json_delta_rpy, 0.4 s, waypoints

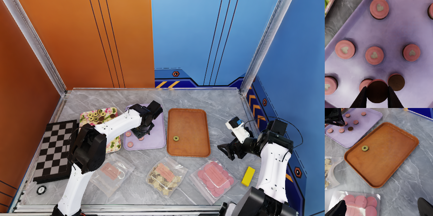R 271 -331 192, 57 51 -64, 66 -76 -1, 93. L 411 51 51, 32 18 -93, 68 -73 9, 28. Camera -128 -62 881, 64 0 -77, 0 -100 -1

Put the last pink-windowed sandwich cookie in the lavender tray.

{"right": {"position": {"x": 0.0, "y": 0.1, "z": 0.0}, "rotation": {"roll": 0.0, "pitch": -0.1, "yaw": 0.0}, "grip": 1.00}, "left": {"position": {"x": -27.3, "y": -49.4, "z": -26.5}, "rotation": {"roll": -0.8, "pitch": -1.1, "yaw": -5.3}, "grip": 0.28}}
